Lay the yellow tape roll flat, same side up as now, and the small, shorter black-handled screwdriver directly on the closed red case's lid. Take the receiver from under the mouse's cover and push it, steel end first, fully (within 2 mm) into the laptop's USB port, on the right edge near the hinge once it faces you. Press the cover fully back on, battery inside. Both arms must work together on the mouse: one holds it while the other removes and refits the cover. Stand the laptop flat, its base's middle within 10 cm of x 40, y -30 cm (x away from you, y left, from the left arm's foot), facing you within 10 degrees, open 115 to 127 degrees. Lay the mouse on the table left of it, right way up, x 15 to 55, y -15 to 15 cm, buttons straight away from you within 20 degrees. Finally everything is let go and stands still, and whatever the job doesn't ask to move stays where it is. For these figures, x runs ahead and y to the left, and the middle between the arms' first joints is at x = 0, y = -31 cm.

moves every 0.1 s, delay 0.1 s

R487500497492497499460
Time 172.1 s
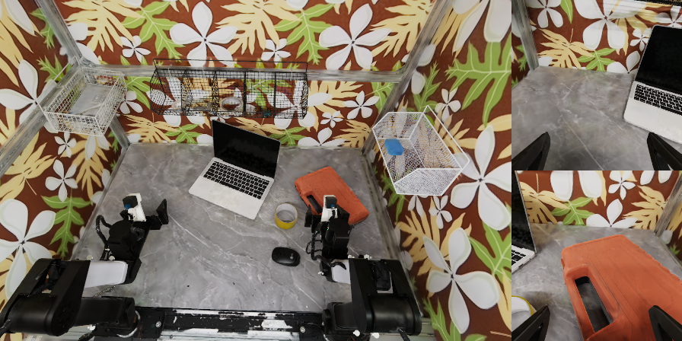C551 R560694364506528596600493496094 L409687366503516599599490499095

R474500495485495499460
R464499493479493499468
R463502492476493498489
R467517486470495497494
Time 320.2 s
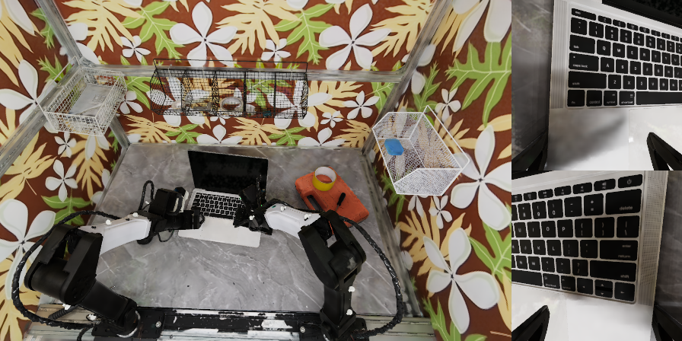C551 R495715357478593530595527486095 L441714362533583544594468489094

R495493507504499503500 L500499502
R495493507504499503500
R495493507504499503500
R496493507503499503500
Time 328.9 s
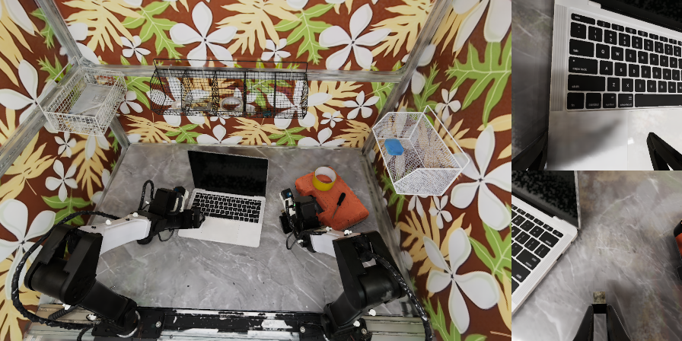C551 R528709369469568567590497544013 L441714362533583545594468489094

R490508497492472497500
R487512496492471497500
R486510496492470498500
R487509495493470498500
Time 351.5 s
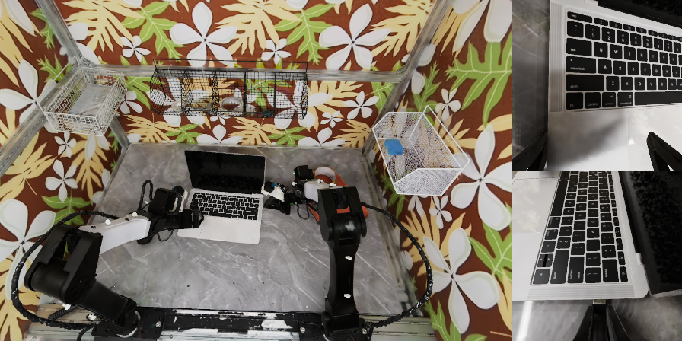C551 R510717379421561509513502599013 L440714362532583545594469490094

R494504500503499507500
R494504500503499507500
R494504500502499508500
R494504500502499508500
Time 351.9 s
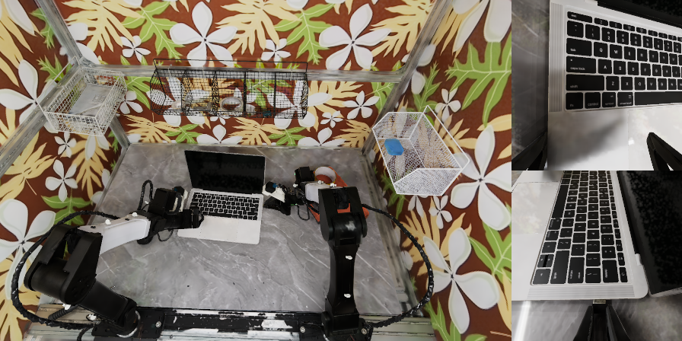C551 R510717379419557510513501599013 L440714362532583545594469490094

R494504500502499506500
R494504500502499504500
R494504500502499503500
R494504500502499503500
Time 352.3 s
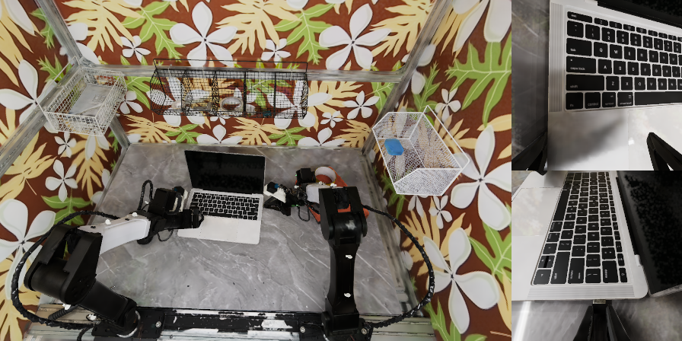C551 R510717379416554510513501599013 L440714362532583545594469490094

R494504500502500502500
R494504500502500502500
R494504500
R494504500
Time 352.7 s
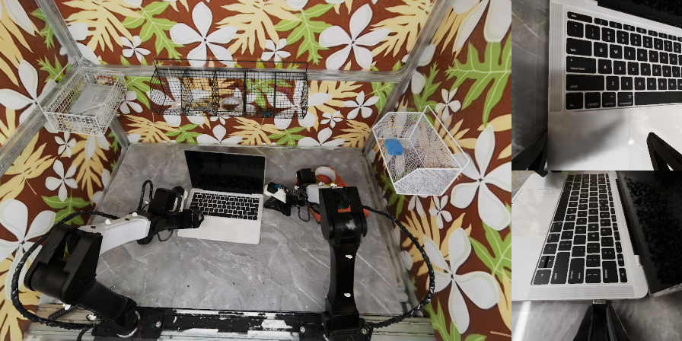C551 R510717379416553510513501599013 L440714362532583545594469490094

R494504500
R494504500
R494504500
R494504501
R494503500502499499507
R494502500502499498500
R493502500502499497500
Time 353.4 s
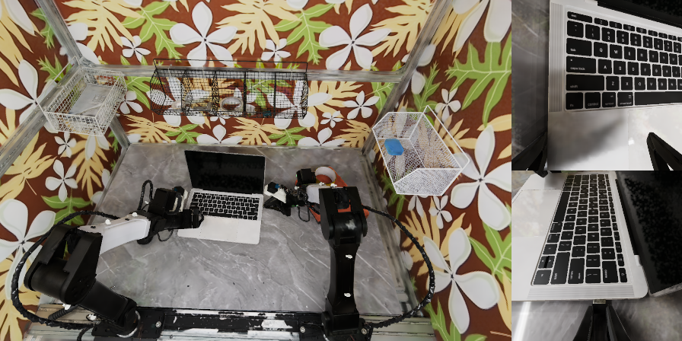C551 R510717379416553510513501599013 L440714362532583545594469490094

R493501500502499496500
R493500500502499495500
R493500500502499494500
R493500500502499494500
R493499500502499494500
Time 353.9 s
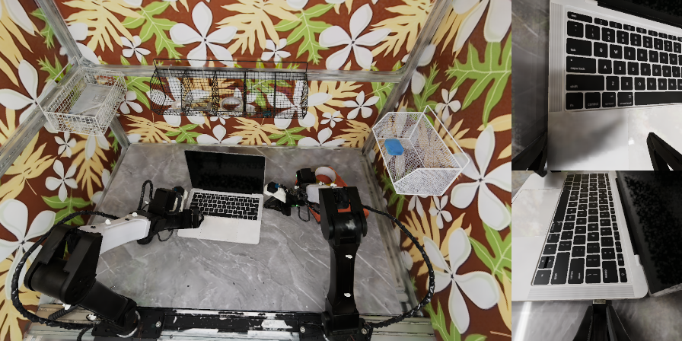C551 R510717379416553510513502599013 L440714362532583545594469490094

R493499500503499494500
R493499500503499495500
R493499500503499495500
R493499500503499495500
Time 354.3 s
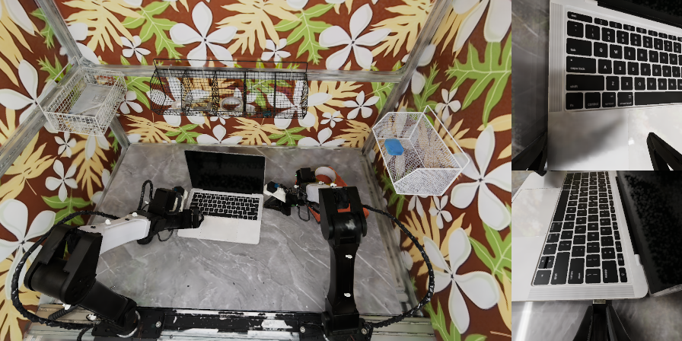C551 R510717379416554510513503599013 L440714362532583545594469490094

R493499500503499495500
R493499500503499495500
R493500500503499495500
R493499500503499495500
R493499500503499495500
R493499500503499495500
R493499500504499496500
R493499500504499496500
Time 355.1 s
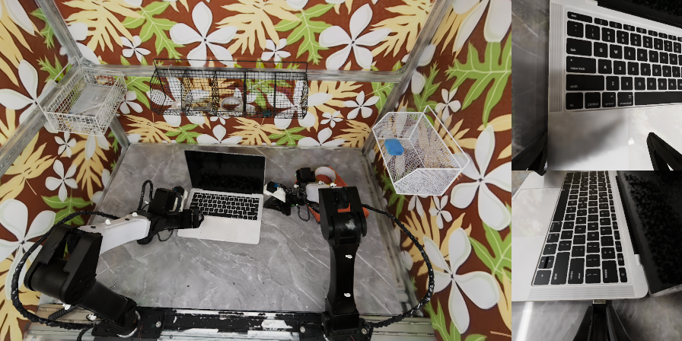C551 R510717379417555509513503599013 L440714362532583545594469490094

R495500500504499496500
R497500500504499496500
R499500500504499496500
R500501499504499496500
R500501499503499496500
R500501499503500496500
R500501499503500496514
R500501499502500496510
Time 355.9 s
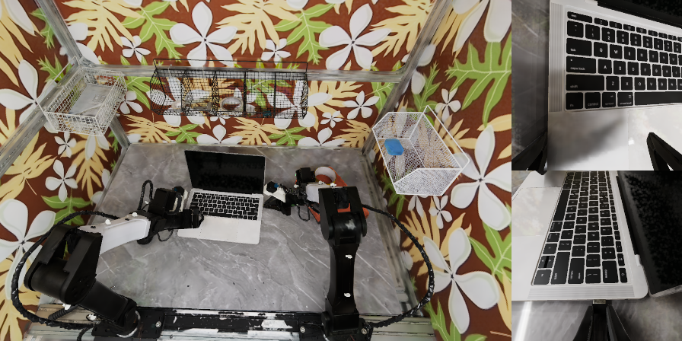C551 R510717379417554509513502599015 L440714362532583545594469490094

R501501500502500496505
R507502503502502495500
R507502502502502495500
R507502502502502496500
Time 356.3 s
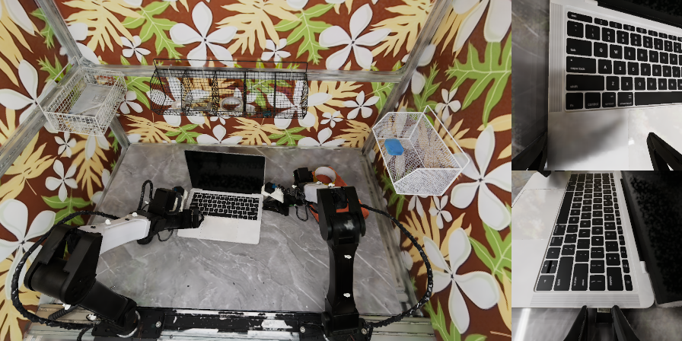C551 R508717378416554508511502599023 L439714362532583545595469490094

R507502502502502496500
R509501502501502492500
R511500502501501488500
R511499502500501489500
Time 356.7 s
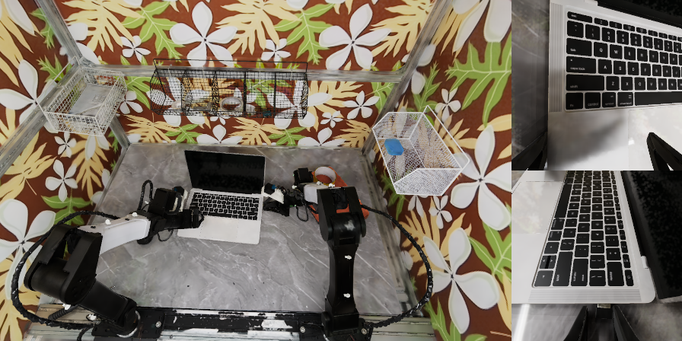C551 R509718378419558509512500599023 L439714362532583545595469490094

R509498503500501486500
R508498503500501484500
R508498503500501481500
R509498503499501480500
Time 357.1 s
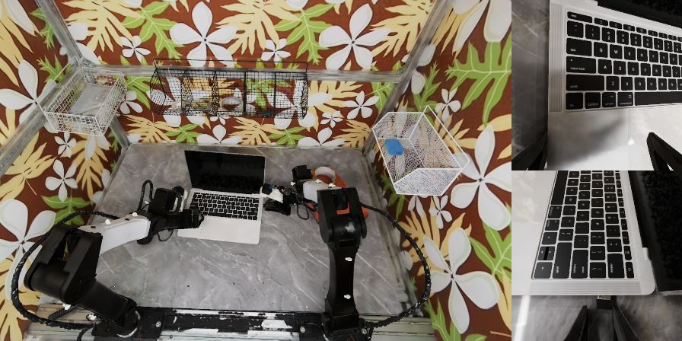C551 R511718378428568509511499599023 L439714362532583545595469490094

R508498504499502485495
R508498504499502491495
R507498503500502495494
R506497502499502497494
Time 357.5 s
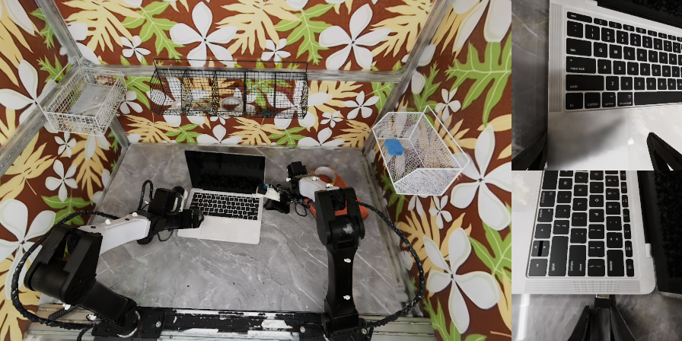C551 R511718378437578509511498599018 L440714362533583545594468490094

R505497502499501498494
R504497501499501499495
R503497500499501500495
R502498500499501501495 L498501500
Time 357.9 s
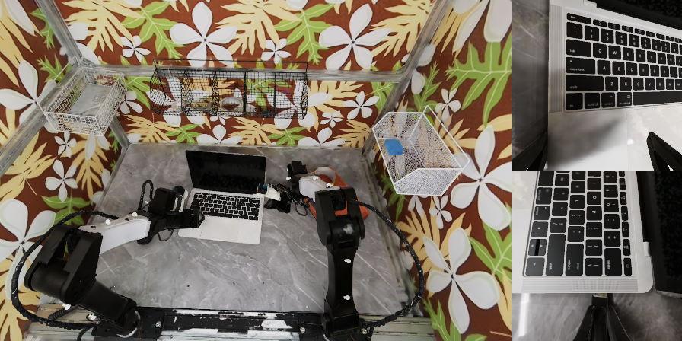C551 R512718378440579509511497599011 L440714362534583545594467489094

R500498499499500501495 L498501500
R499498498499500501495 L497501500
R499498500 L497501500
R498497504 L497501500
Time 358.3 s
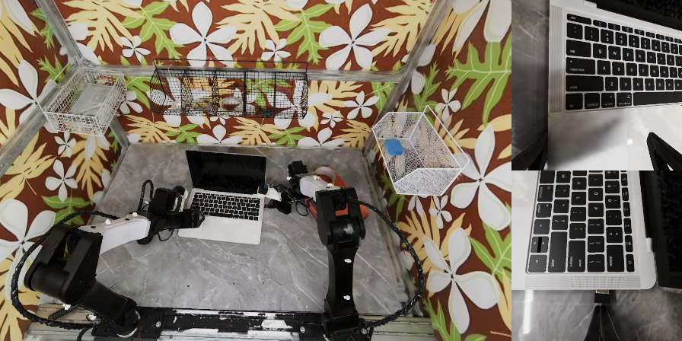C551 R513718377440580507512500599000 L440714362534583545594467489094

R498497504 L497501499
R498497504502500502507 L497501500
R498497503 L498501500
R498498503 L497501500
R499498502 L497501500
R499499502 L498501500
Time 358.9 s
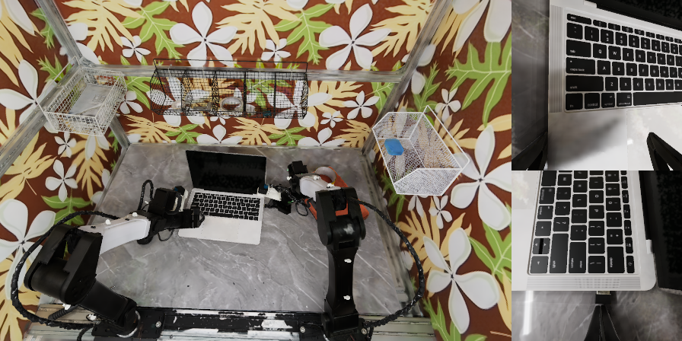C551 R513718377439579507512500599000 L440714362534583545594467489094

L498501500
L498501500
L498501500
L498501500
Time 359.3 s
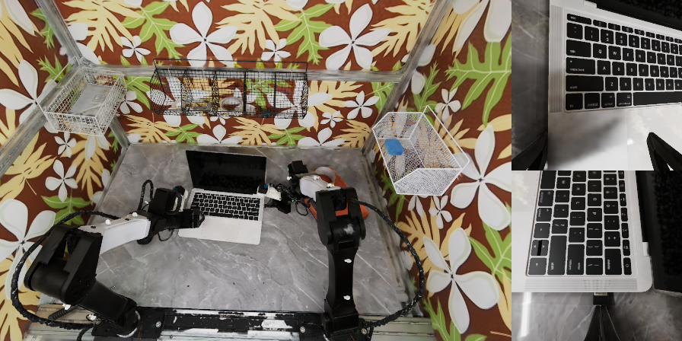C551 R512718378439579508512499599000 L440714362534583545594467489094

L498501500
L498501500
L498501499
L498500500
L498500500
L498500500
L498500500
L498500500
L498501499
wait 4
R499501500
R498502500
R497502500
R496502500
R495502500
R494502500
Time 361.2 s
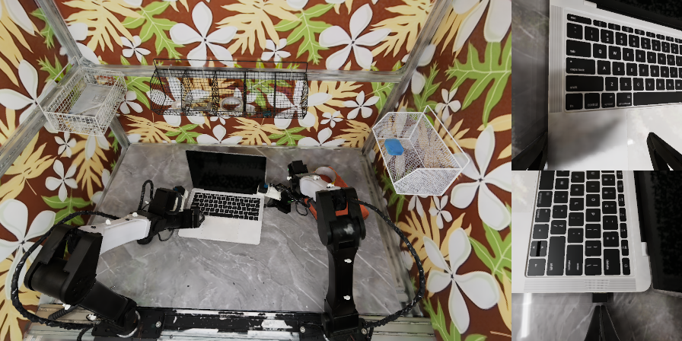C551 R512717378439579509513499599000 L440714362534583545594468489094

R493502500
R493502500
R497502500
R501502500
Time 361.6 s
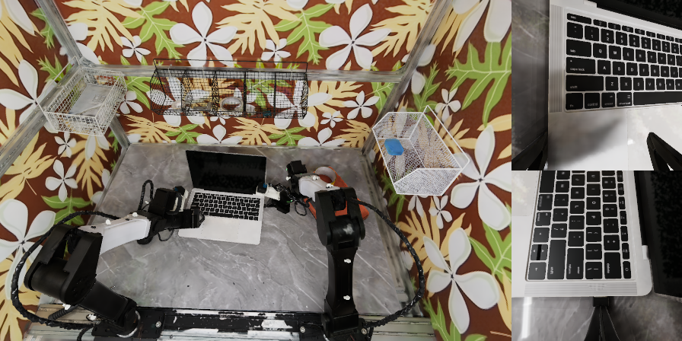C551 R512717378439578509513499599000 L440714362533583545594468489094

R503501500
R505500500
R507498499
R506497498
R505497498
R503497498
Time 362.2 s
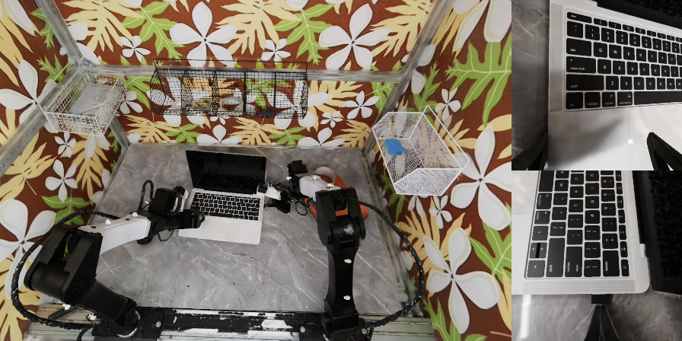C551 R512717378439578509513498599000 L440714362533583545594468489094

R501499498
R501499498
R501499498
R501499498
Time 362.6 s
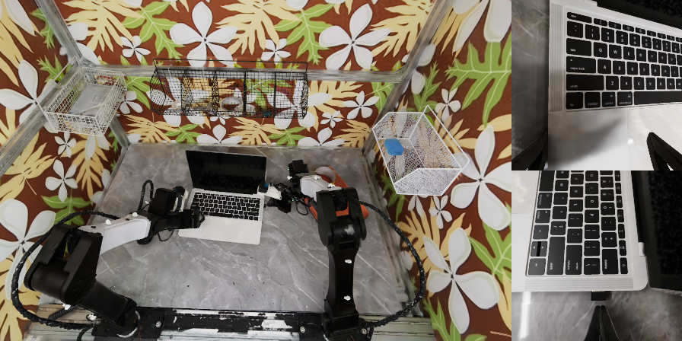C551 R513717378439578509513498599000 L440714362533583545594468489094

hold
hold
hold
hold
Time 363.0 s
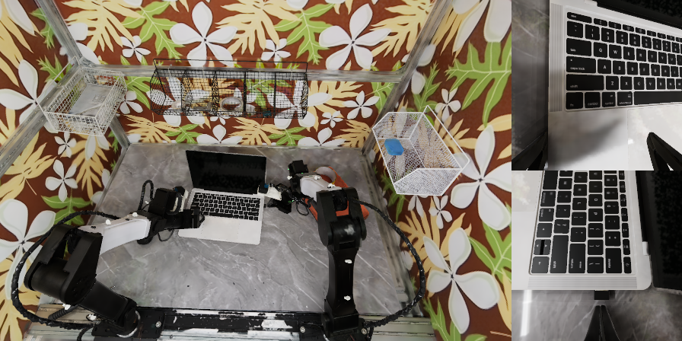C551 R513717378439579508511499599000 L440714362533583545594468489094

hold
hold
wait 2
R504477501500500500540 L495484499
R509455500500501500540 L490469497
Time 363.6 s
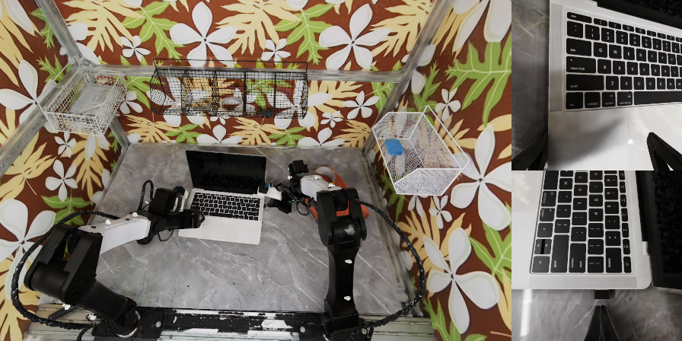C551 R513716377439579508511499599017 L440714362533583544594468489094

R519442500501507499523 L492454509507501503500
R527441497501514498500 L495446524514501505500
R531460491498519497500 L502457536519501508493
R532479489495523496500 L504470541520500510493
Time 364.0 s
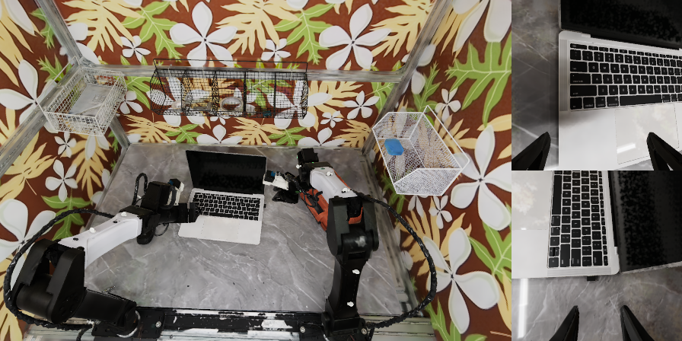C551 R518696379439577517518492598040 L439701365532579552595471486093

R524501489492519495500 L503483533516499508486
R524505492493521495500 L505481539519498507486
R527501495495523495500 L506475545523497507486
R523500496497519496500 L507476541521498506486
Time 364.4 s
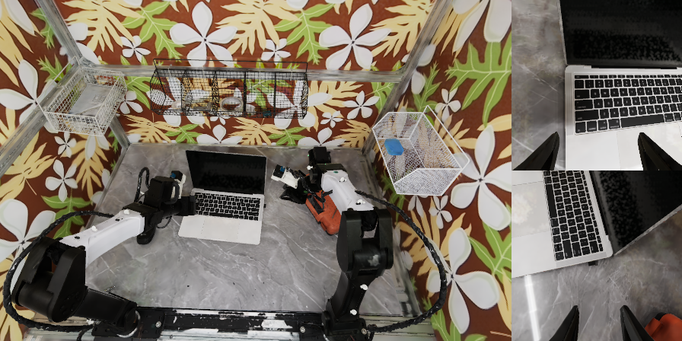C551 R525690375443579525535496593040 L439697372526574562597481482075

R526494500500521497500 L509469544524497505486
R528494500501523497500 L510463546526496505486
R523500499500519497500 L509468540522496504486
R525498499501522498500 L510463540525495504486
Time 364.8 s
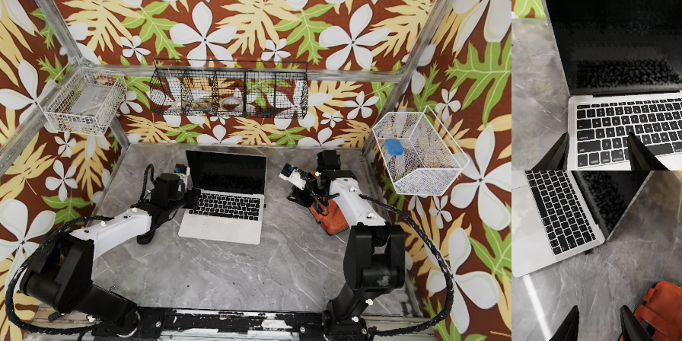C551 R532686372449579534552497585040 L442692381521562575598490480055

R527496500502524498500 L509459540527493504486
R523500500501520498500 L508465533522494502486
R525496501502521499500 L509460533524493501486
R527496501503523500500 L509455533527492501486
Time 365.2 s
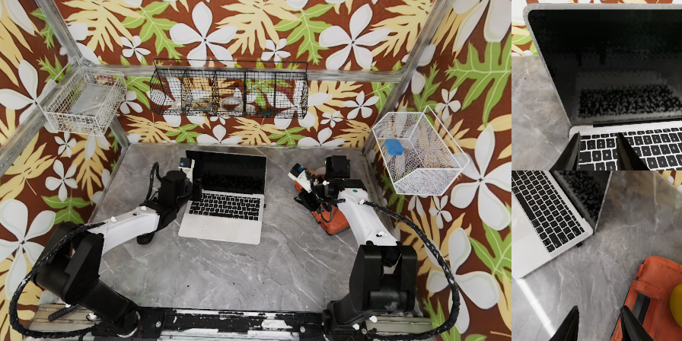C551 R538682369456578544566496575040 L445685389516548586598498483034

R531497495503527501500 L512449532530490500486
R533494494504529501500 L513445530532488499486
R533493496506529502500 L507454522525490498488
R533493497506529503500 L502465516518492497490
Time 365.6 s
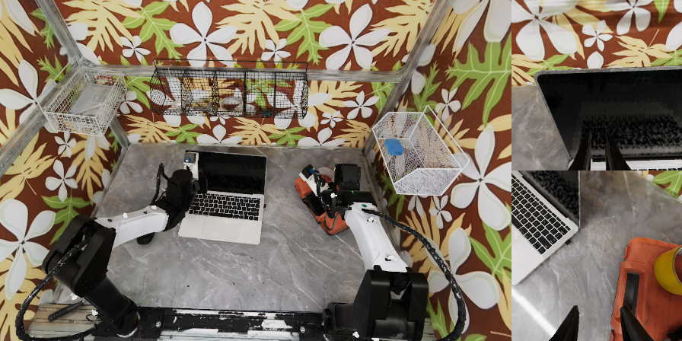C551 R545678364465576555581496558040 L449676395510528595599503489013

R525499501504523502500 L498476511512495497493
R523499502504521502500 L499484509508497498495
R522500503504520502500 L500488508506498498500
R523501500505519502500 L501492508504498498500
